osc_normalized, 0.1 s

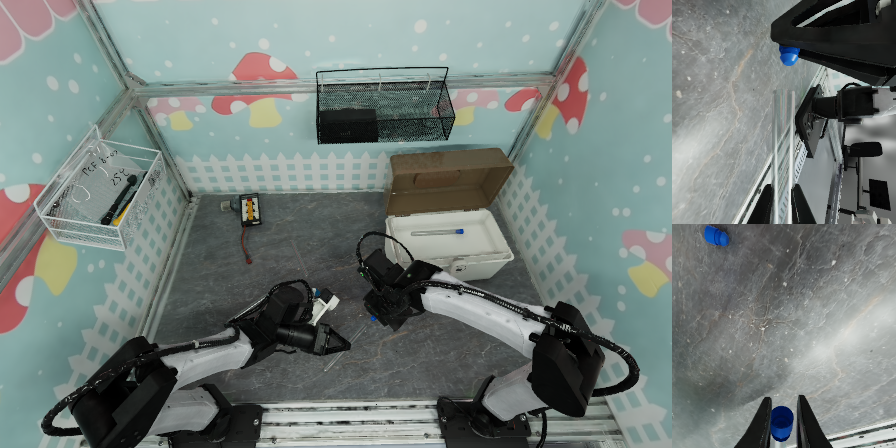R 218 -75 112, 17 17 -97, -69 -69 -24, 14. L 141 12 110, -9 -90 -43, -33 -38 87, 13. Camera -108 29 884, 62 0 -78, -1 -100 -1

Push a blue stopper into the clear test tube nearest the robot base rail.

[0.002, 0.003, 0.003, 0.000, 0.000, 0.000, 1.00, 0.000, 0.000, 0.000, 0.000, 0.000, 0.000, 1.00]
